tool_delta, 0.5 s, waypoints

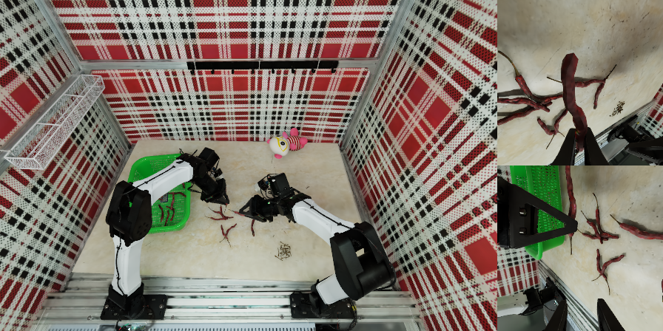R -14 749 404, -79 60 13, 61 79 2, 26. L -93 783 473, 53 84 -13, 85 -53 7, 7. Camera 878, 0 77 64, 100 0 0

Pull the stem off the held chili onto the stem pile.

R514470525508510495500 L499516478478499511497
